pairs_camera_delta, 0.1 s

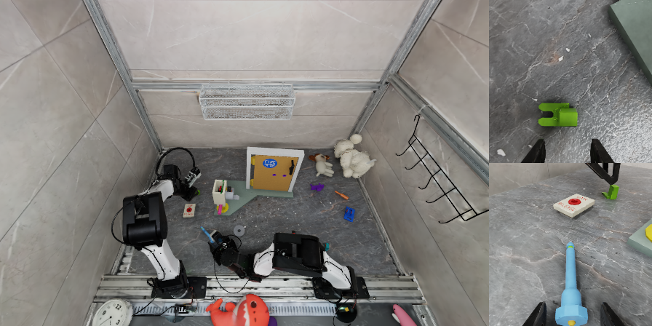R -132 340 861, -67 -30 68, 71 -53 46, 46. L -256 143 985, 28 23 93, 83 43 -36, 36. Camera 901, 0 -64 -77

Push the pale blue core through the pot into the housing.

R: position x=+0 y=+4 z=+2 rotation rx=-0.4 ry=+0.1 rz=-0.9 grip=-1 | L: position x=+0 y=+0 z=+0 rotation rx=-0.1 ry=+0.1 rz=-0.1 grip=+1
